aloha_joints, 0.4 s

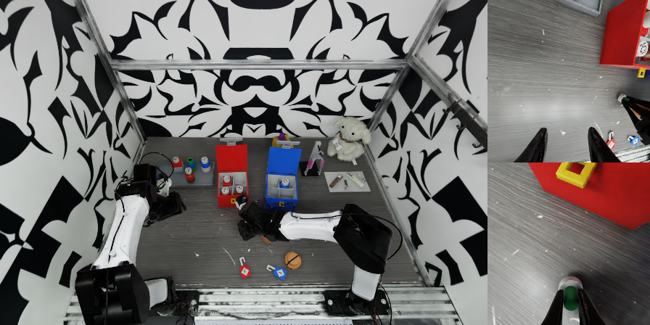R joints 57 108 61 -11 8 27, 257 58 30, 40 38 -83, 52 -84 -13, 13. L joints 9 72 59 -60 19 -7, 261 290 146, 29 -29 -91, 16 -92 35, 39. Camera -128 72 892, 63 -1 -78, -1 -100 1
[0.164, 1.256, 1.037, -1.049, 0.325, -0.117, 0.44, 0.999, 1.880, 1.071, -0.196, 0.140, 0.463, 0.15]

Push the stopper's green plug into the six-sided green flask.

[0.121, 1.438, 1.187, -1.238, 0.588, -0.297, 0.44, 0.964, 1.673, 0.755, 0.388, 0.095, 0.401, 0.09]
